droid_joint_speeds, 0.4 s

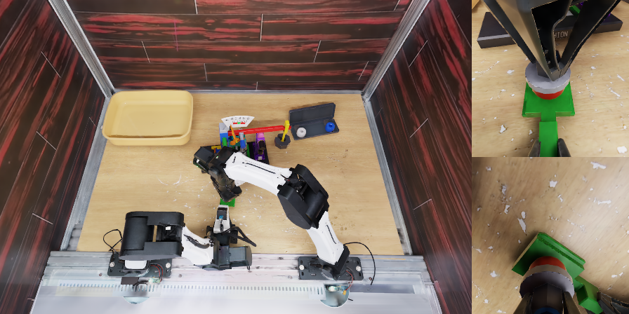R joints 55 122 98 -65 2 114, 235 31 56, 3 -1 -100, -85 -52 -2, 25. L joints -88 108 36 0 -67 -71, 166 36 24, 92 -8 -39, -9 -100 0, 14. Camera -137 -15 981, 49 2 -87, 2 -100 -1

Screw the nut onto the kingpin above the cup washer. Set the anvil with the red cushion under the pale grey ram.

[0.01, -0.01, -0.01, 0.02, 0.00, -0.39, 0.62, 0.00, 0.00, 0.00, 0.00, 0.00, 0.00, 1.00]
